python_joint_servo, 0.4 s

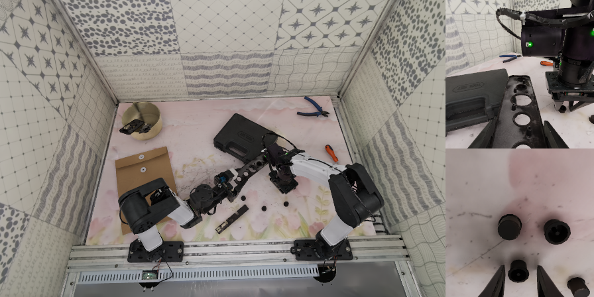R joints 30 95 54 -49 5 85, 239 -182 21, 3 -8 -100, -82 -57 2, 34. L joints -55 98 18 77 -5 4, 239 -10 128, 64 -76 -7, -77 -64 -5, 49. Camera -139 38 977, 51 2 -86, -1 -100 -2
right.servo_j([0.532, 1.661, 0.948, -0.853, 0.093, 1.488])
right.gripper.move(0.034)
left.servo_j([-0.966, 1.713, 0.309, 1.336, -0.093, 0.072])
left.gripper.move(0.049)

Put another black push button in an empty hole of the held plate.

right.servo_j([0.530, 1.661, 0.953, -0.850, 0.092, 1.486])
right.gripper.move(0.021)
left.gripper.move(0.025)
